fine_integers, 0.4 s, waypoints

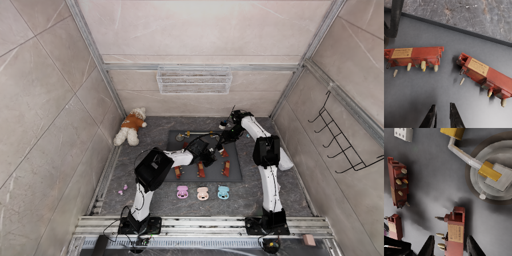R 460 -146 64, -8 47 -88, 33 -82 -47, 38. L 345 -80 58, 24 -69 -68, -94 -34 1, 15. Camera -121 62 902, 64 0 -77, 0 -100 1
46035,-14648,6366,-26022,-4706,-83,3755,34531,-7951,5789,20654,-14461,8931,1530

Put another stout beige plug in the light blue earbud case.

44799,-14854,6050,-25681,-5002,592,3776,38135,-9749,5641,20120,-13224,10355,1644
